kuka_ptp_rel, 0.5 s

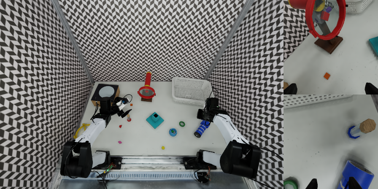R joints -11 71 48 -39 4 7, 290 -372 108, 43 -17 -89, -33 -94 2, 43. L joints -5 71 38 2 35 42, 347 180 172, 65 -64 -42, -76 -55 -35, 93. Camera -118 68 881, 62 0 -79, 0 -100 0

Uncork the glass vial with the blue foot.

R: PTP_REL {A1 -4.50, A2 6.70, A3 6.02, A4 1.37, A5 2.34, A6 5.49}
R: GRIP(45.9)
